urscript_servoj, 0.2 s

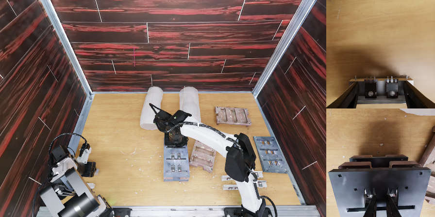R joints 50 120 109 -75 8 50, 287 0 113, 13 -5 -99, -2 -100 5, 12. L joints 43 77 34 -34 14 44, 202 435 24, 33 -2 -94, -6 -100 1, 61. Camera -111 57 890, 63 0 -78, 0 -100 -1
servoj([0.8757, 2.1007, 1.9032, -1.3171, 0.1327, 0.8763]) # right
rq_move(221) # right
servoj([0.7456, 1.3391, 0.5967, -0.5880, 0.2418, 0.7641]) # left
rq_move(80) # left

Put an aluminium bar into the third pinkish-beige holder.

servoj([0.8755, 2.1005, 1.8970, -1.3112, 0.1322, 0.8787]) # right
rq_move(255) # right
rq_move(77) # left
